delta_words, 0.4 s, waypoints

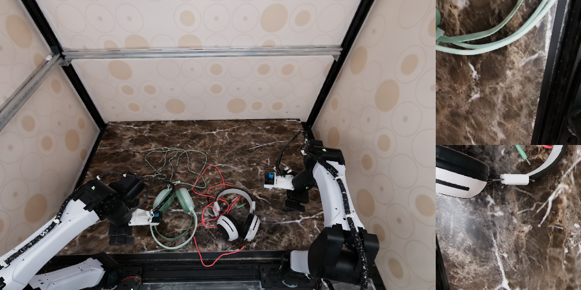R 234 703 348, -30 95 3, 15 1 99, 93. L -287 733 255, -2 100 6, 7 6 -100, 93. Camera 880, 0 77 64, 100 0 0

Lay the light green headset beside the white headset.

R right 0 tipaway 0 open 1 L right 2 up 4 away 2 tipaway 1 tipright 1 open 1
